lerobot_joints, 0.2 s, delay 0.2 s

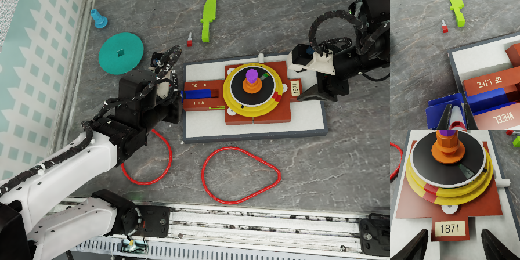R joints 15 107 64 -33 -44 -71, 325 -97 70, 0 71 -70, 100 2 2, 68. L joints -22 70 25 0 -6 -5, 303 206 75, 69 -16 -70, -23 -97 -1, 11. Camera -1 3 712, 31 21 -93, 7 -98 -20
{"right_j1.pos": 15.1, "right_j2.pos": 107.2, "right_j3.pos": 64.3, "right_j4.pos": -32.7, "right_j5.pos": -44.2, "right_j6.pos": -71.2, "right_grip.pos": 73, "left_j1.pos": -21.6, "left_j2.pos": 70.2, "left_j3.pos": 25.2, "left_j4.pos": 0.2, "left_j5.pos": -5.5, "left_j6.pos": -4.7, "left_grip.pos": 11}

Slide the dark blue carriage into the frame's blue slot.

{"right_j1.pos": 17.0, "right_j2.pos": 109.2, "right_j3.pos": 62.3, "right_j4.pos": -28.7, "right_j5.pos": -43.7, "right_j6.pos": -68.6, "right_grip.pos": 74, "left_j1.pos": -21.6, "left_j2.pos": 70.2, "left_j3.pos": 25.2, "left_j4.pos": 0.2, "left_j5.pos": -5.5, "left_j6.pos": -4.7, "left_grip.pos": 0}
